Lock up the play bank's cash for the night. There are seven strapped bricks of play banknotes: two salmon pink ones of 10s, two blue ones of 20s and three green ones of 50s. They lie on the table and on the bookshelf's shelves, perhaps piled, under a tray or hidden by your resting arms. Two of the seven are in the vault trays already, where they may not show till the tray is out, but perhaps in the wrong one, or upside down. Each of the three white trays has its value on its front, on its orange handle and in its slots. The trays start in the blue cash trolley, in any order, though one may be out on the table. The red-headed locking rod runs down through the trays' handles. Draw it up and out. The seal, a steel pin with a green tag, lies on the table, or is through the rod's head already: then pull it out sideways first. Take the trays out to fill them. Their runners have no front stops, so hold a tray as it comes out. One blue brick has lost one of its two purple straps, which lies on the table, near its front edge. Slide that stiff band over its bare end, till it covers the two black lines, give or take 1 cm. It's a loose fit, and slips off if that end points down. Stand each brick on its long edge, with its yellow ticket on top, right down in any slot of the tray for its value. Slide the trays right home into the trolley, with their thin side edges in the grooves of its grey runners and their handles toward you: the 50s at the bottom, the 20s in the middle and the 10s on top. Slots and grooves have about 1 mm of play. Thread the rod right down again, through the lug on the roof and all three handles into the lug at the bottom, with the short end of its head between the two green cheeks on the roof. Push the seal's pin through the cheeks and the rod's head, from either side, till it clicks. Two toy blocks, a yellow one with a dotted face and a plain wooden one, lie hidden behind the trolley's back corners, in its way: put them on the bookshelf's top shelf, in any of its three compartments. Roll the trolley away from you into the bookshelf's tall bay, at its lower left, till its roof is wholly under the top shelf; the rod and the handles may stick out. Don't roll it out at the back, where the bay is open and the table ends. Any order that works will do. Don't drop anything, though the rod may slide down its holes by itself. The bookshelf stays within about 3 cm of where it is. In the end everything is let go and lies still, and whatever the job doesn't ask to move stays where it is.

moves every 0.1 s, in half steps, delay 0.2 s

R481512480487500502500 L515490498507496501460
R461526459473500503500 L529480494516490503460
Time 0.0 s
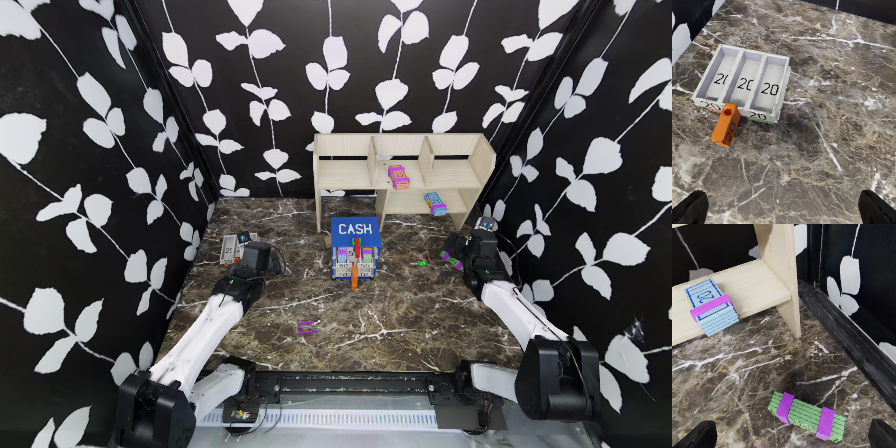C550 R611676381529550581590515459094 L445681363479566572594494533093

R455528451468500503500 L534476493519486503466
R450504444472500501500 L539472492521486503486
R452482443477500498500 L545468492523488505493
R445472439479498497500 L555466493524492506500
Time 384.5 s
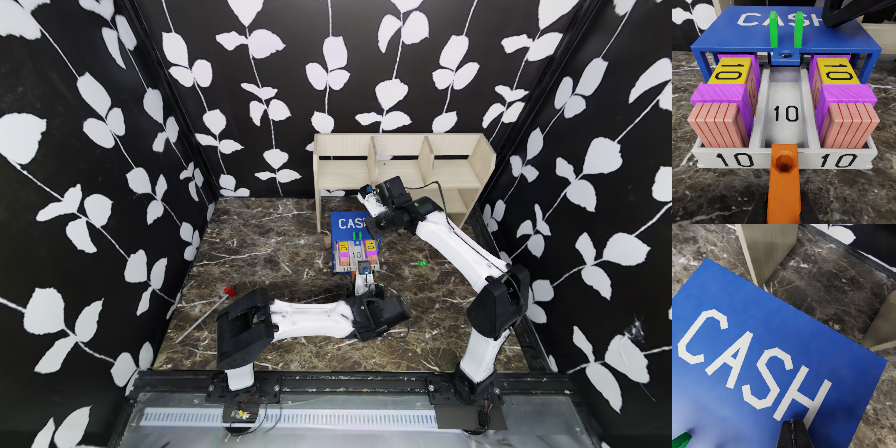C550 R530666391468582547584502554002 L523680351495538593600497506016

R507510498 L508494553500508497490
R507510498 L507494552500506497490
R507510498 L508496539500506497490
R507510498 L507498534
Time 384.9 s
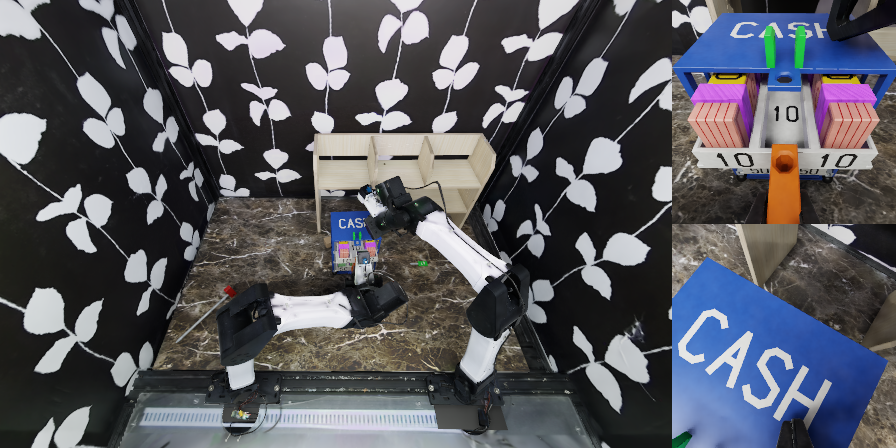C550 R530666391468582547584502554002 L523680357495538592600497507016

R507510498 L504498531
R507510498 L504498528
R507510498 L504498525501504499490
R507510498 L504498525
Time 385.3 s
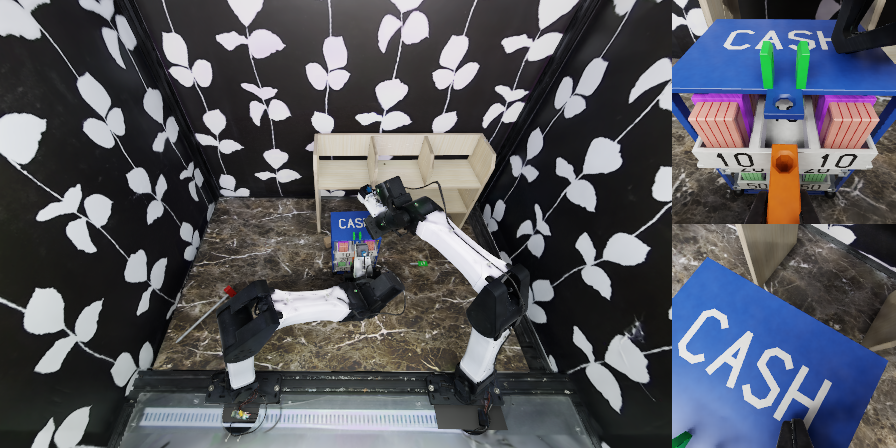C550 R530667391468582547584502554002 L522680363495538592600497507016

R507510498 L505498521
R507510498 L502498521
R507510498 L500498521499502499490
R507510498 L500498521
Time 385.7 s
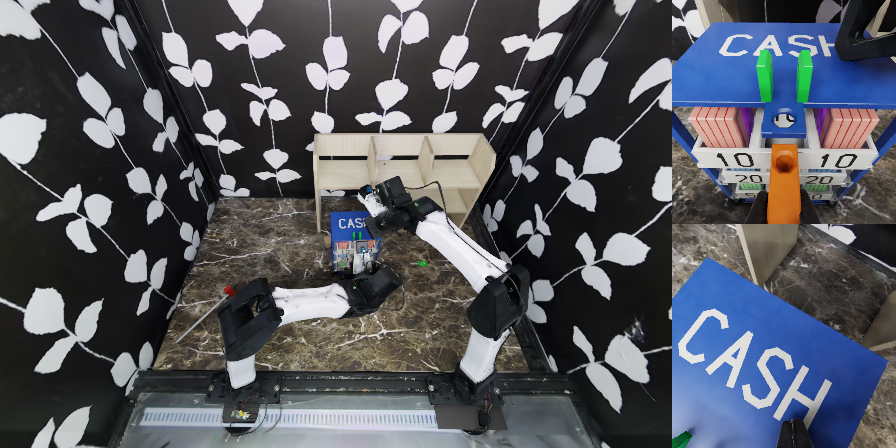C550 R530667391468582547584502554002 L522680366495538592600497506016

R507510498 L501498517
R507510498 L501500514
R507510498 L501500511
R507510498 L501500511
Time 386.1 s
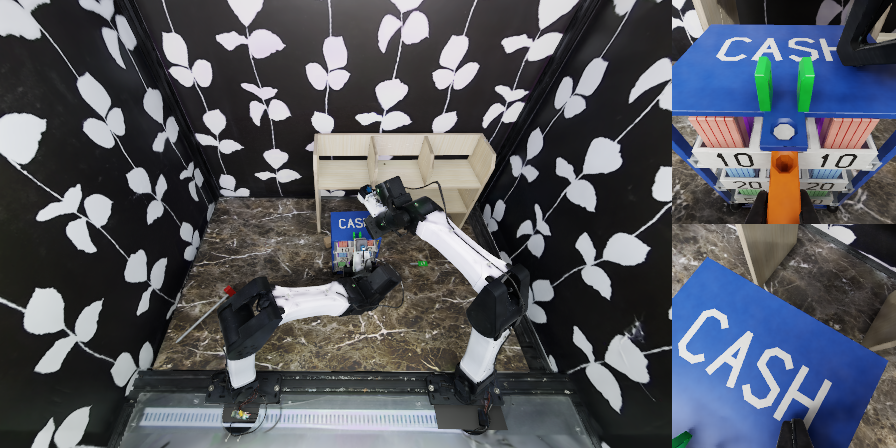C550 R530667391468582547584502554002 L522680367495538592600497506016

R507510498 L501500511
R507510498 L501500511
R507510498 L500500508
R507510498 L502500507
R507510498 L502500507
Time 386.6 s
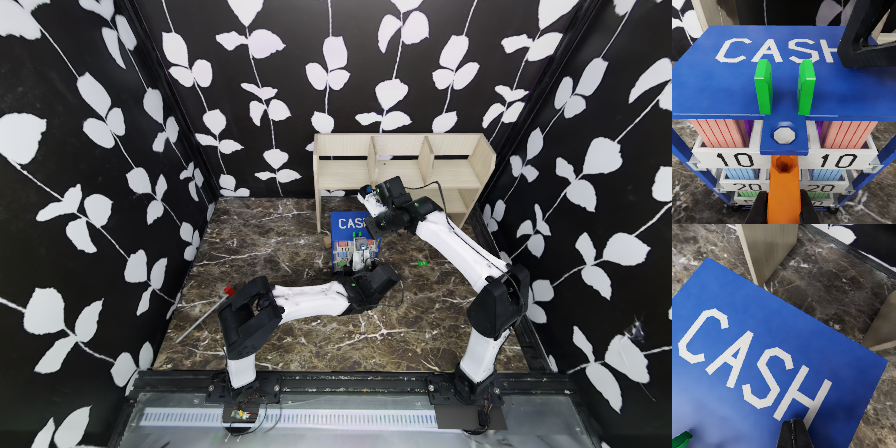C550 R530667391468582547584502554002 L522680368495538592600497506016

R507510498 L502500507
R507510498 L502500507
R507510498 L502500507
R507510498 L502500507
R507510498 L502500507
R507510498 L502500507
R507510498 L502500507
R507510498 L502500507
R507510498 L502500507501500499526
R507510498 L502500507501500499526
R507510498 L504500504500502497521
R507510498 L528508484496512499500
R507510498 L526510483496512499500
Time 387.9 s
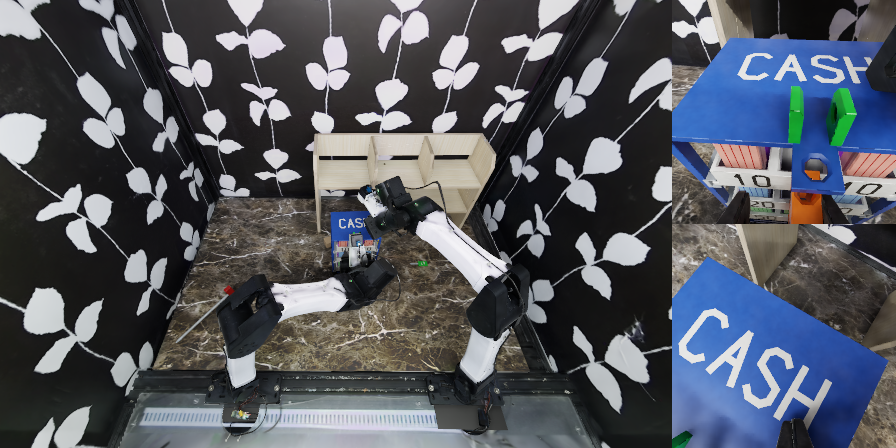C550 R530667391468582547584502554002 L519679371490536593599497511041

R507510498 L526510483496512499500
R507510498 L521510486494510497500
R507510498 L516512488494508497500
R507510498 L501508463493502502500
